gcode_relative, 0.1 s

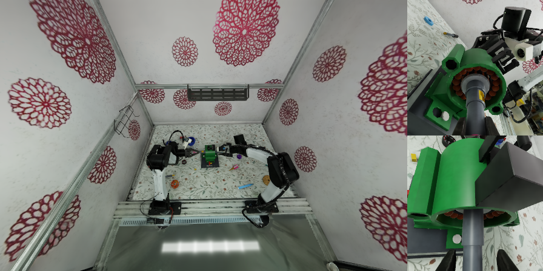R 356 -67 109, 26 78 -57, 90 1 43, 38. L 352 104 105, 2 -100 -1, -63 -2 77, 18. Camera -137 65 878, 65 -1 -76, -2 -100 0

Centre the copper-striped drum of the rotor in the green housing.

T1 G91 G1 X-0.5 Y0.1 Z0.1 A0.0 B0.0 C0.0 S38.9
T2 G91 G1 X0.0 Y0.0 Z0.0 A0.0 B-0.1 C0.1 S0.0
